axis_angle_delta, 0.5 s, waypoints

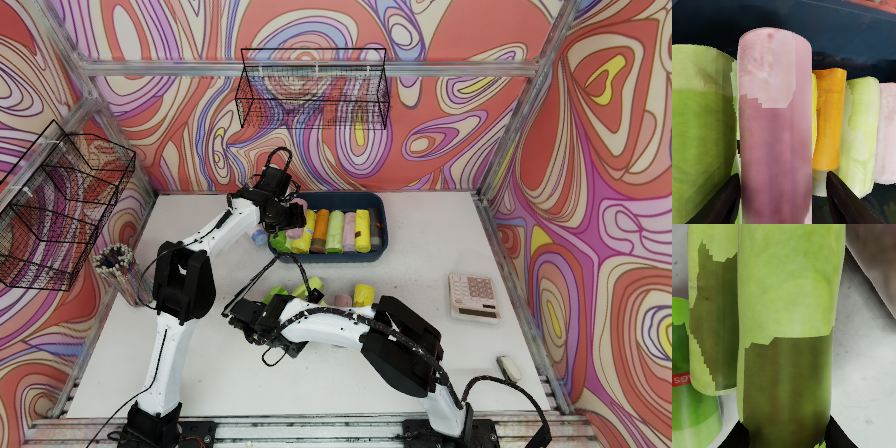R 218 46 55, 37 -4 -93, -60 -77 -20, 38. L 532 61 95, 43 -27 -86, -2 -96 29, 59. Camera -119 -61 885, 63 0 -77, -1 -100 0

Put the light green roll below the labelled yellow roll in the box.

right position: 5.9 -12.0 9.0; rotation: -0.08 0.28 0.96 23.6; gripper: 0.0
left position: -15.0 1.1 5.0; rotation: 0.33 -0.36 -0.87 29.4; gripper: 6.9
